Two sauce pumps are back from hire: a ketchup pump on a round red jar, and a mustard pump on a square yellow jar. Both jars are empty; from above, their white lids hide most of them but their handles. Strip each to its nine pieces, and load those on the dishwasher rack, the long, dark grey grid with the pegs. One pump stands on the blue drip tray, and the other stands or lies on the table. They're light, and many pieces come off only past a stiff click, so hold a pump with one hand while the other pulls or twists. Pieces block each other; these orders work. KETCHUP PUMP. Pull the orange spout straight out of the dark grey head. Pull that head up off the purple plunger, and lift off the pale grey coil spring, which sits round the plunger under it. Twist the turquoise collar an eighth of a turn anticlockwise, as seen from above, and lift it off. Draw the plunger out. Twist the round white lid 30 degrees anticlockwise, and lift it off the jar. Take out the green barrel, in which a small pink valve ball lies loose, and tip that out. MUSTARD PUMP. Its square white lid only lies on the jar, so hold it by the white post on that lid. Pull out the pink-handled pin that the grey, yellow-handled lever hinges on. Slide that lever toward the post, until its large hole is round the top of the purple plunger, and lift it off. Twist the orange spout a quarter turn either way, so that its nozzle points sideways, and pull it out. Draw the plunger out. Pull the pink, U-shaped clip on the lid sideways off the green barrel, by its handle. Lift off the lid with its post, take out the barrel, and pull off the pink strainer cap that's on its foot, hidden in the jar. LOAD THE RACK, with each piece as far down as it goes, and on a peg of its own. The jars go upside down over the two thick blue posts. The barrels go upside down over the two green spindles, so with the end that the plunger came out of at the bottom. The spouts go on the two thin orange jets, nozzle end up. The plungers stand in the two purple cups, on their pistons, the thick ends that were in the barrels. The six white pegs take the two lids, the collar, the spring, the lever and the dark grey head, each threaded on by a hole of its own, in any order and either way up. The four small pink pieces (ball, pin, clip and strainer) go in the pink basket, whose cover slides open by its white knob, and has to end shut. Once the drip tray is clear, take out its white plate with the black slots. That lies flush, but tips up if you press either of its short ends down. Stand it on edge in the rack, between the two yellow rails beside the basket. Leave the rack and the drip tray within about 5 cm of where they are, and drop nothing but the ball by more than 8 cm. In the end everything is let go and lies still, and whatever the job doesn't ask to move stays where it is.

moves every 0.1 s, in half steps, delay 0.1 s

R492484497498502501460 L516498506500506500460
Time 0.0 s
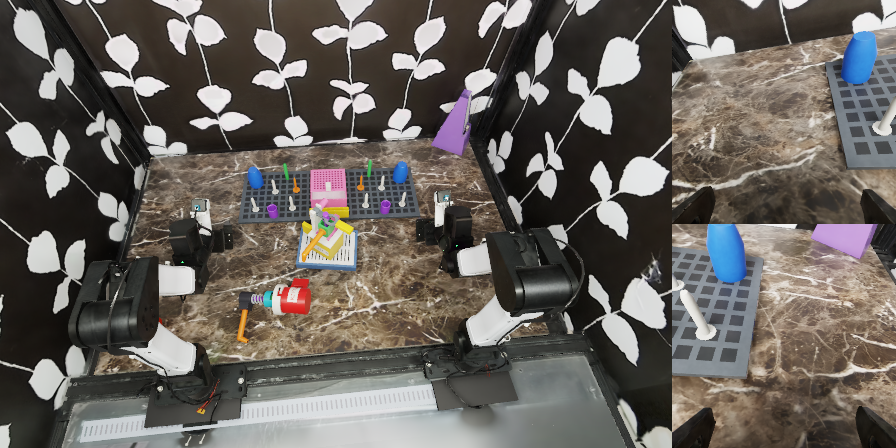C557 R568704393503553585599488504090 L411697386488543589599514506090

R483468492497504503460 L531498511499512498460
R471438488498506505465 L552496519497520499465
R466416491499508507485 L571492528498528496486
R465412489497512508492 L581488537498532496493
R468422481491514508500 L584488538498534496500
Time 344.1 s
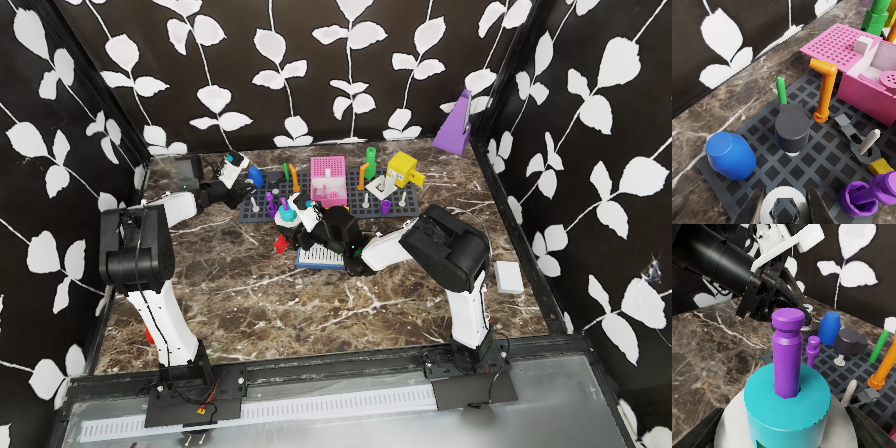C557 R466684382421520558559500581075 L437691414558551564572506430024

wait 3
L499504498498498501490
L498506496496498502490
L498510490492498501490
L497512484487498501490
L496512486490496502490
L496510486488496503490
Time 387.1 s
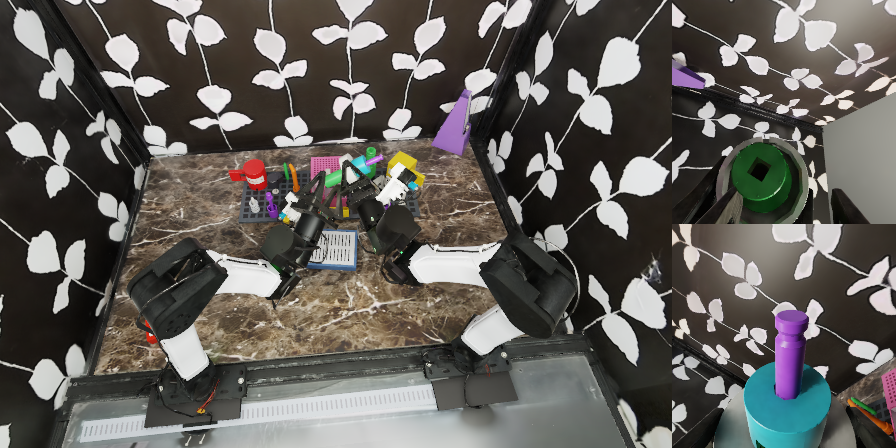C557 R507644386466479592540585534075 L494646381540469586445417495054

L504530524492498508500
L502530521492498508500
L502530519493498505500
L499532518493498505500
L498532516493498505500
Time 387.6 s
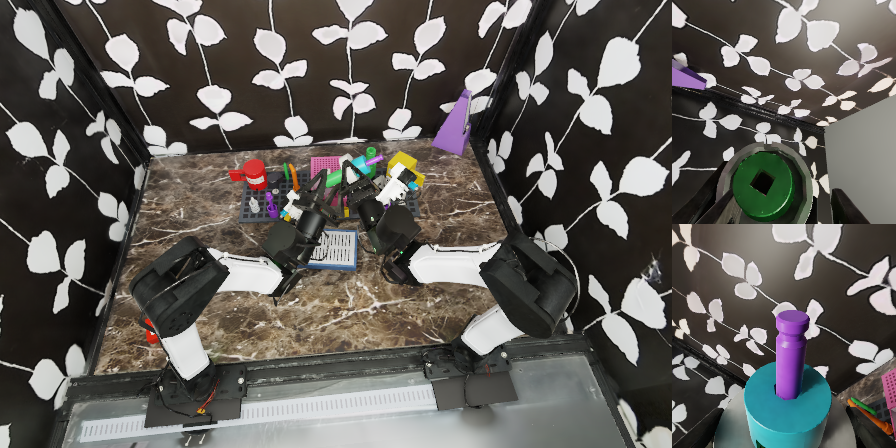C557 R507644386466479592540585534075 L495646382540469586445417496054

L500530515494498507500
L499530513494498507500
L500526511494498507500
L501518506495500504500
L503512503
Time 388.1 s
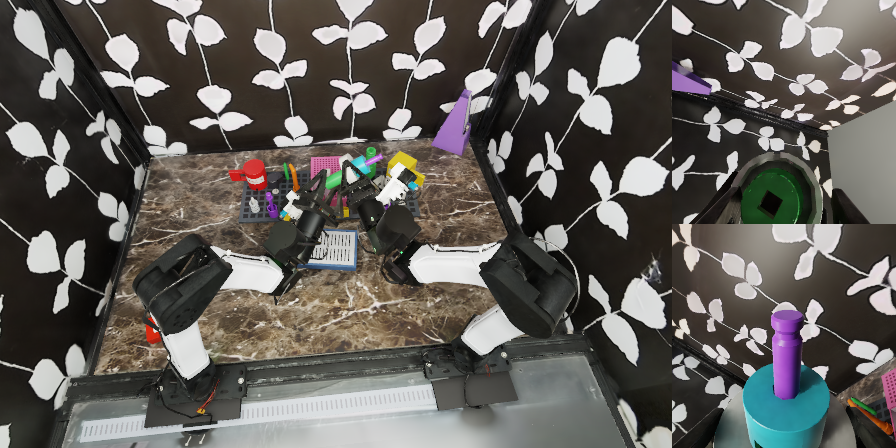C557 R507644386466479592540585534075 L494649384540471587446416497054

L503508501
L503508501
hold
hold
hold
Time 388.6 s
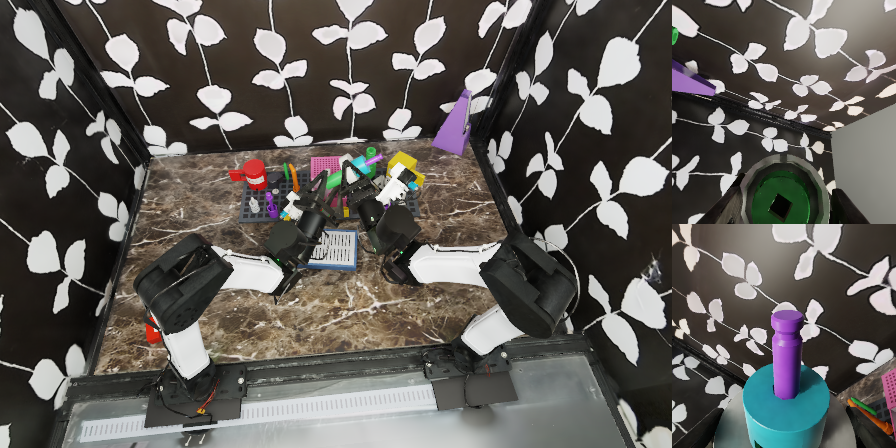C557 R507644386466479592540585534075 L495650384540473587447415498054

hold
hold
L498500501
L499502503
L497502503
L497504503
L497502503
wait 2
L499496498502500499460
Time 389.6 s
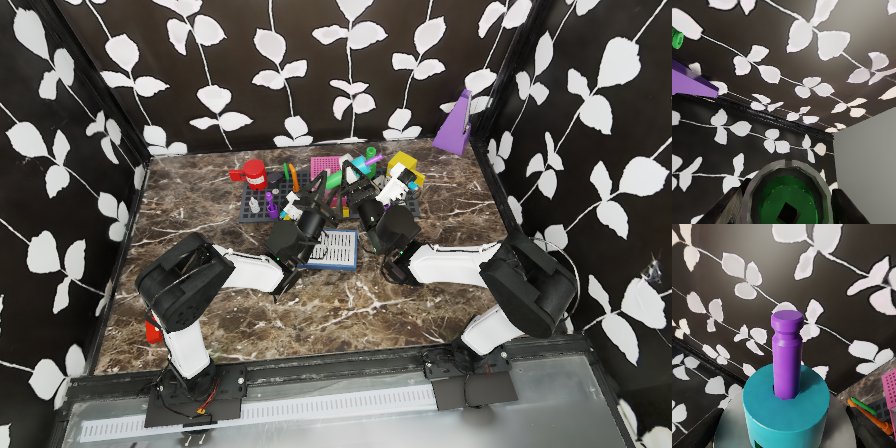C557 R507644386466479592540585534075 L494651385540474588448415499054

L497496499502500499460
L497496499502500499466
L499496498502500499474
L499496498502500499474
L499496498502500499474
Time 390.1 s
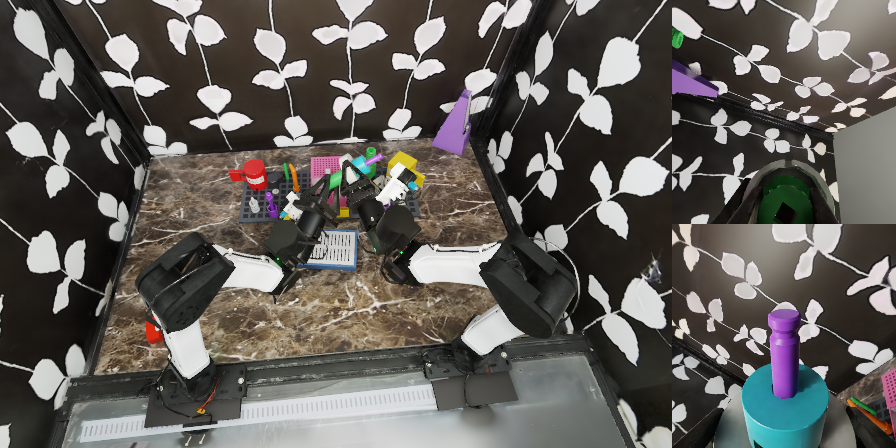C557 R507644386466479592540585534075 L494651385541474587448415499028

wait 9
R500500500500500500516
R500500500500500500516
R500500500500500500514
hold
hold
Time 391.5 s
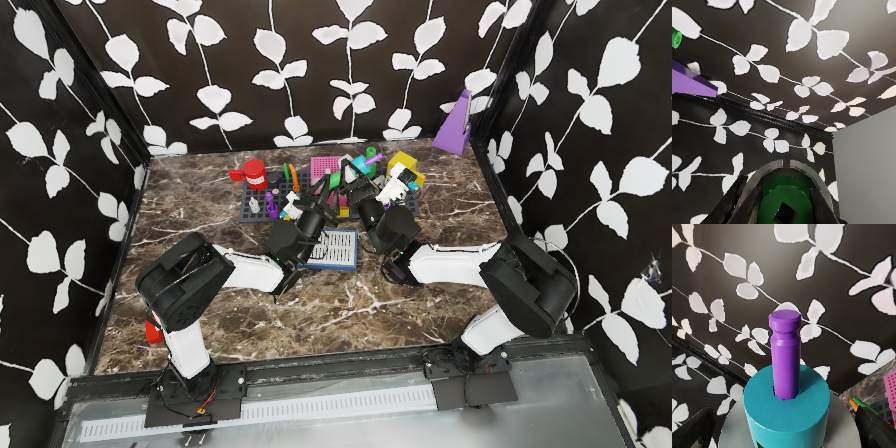C557 R507643386465479591539585535090 L494651385541473587448415498028

hold
R503502501494498496500
R503502503488496497500
R504504505475490493500
R503508507463486490500
R504516509453482487500
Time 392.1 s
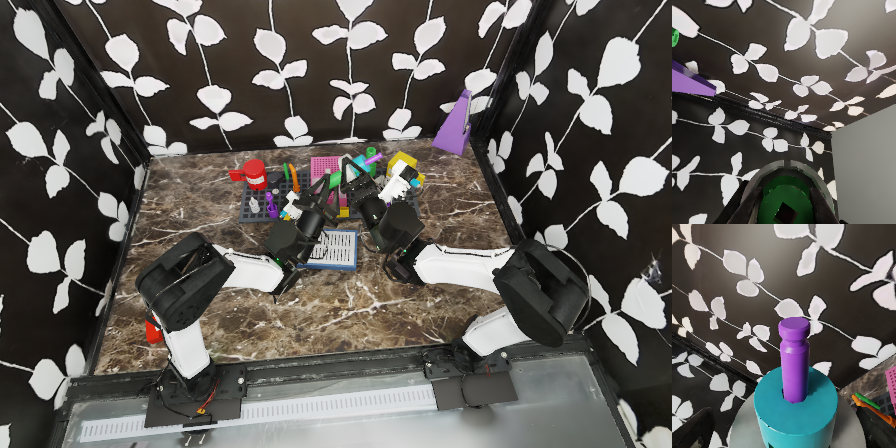C557 R507641385462483591538587532090 L494650385540472587447415497028

R503522507448478485500 L501506502
R500530504445476484500 L502510504
R498534501443476483500 L502512504
R499536498441476484500 L502512504
R502534495441476484500 L502512504
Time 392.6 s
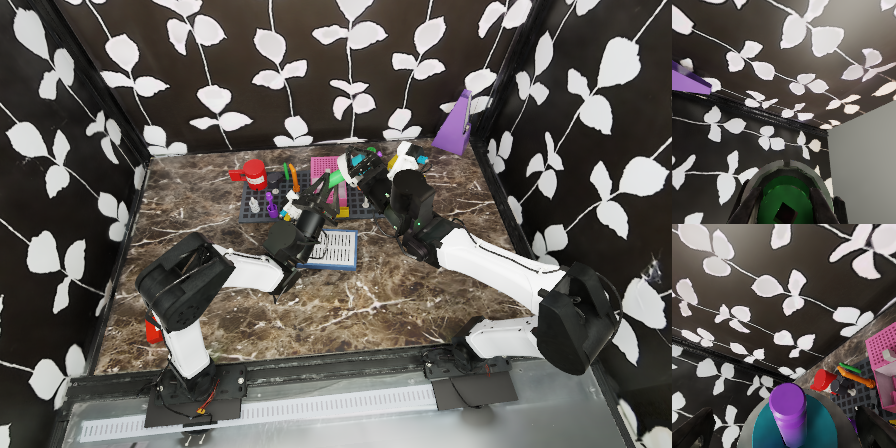C557 R509638388452509587541590514090 L494649384540471587446416497028

R504532489442476486500 L502510504
R503530488442476486500 L501508502
R503544488448480485500
R502552490455484487500 L498496501
R502550488467488490500 L497496499
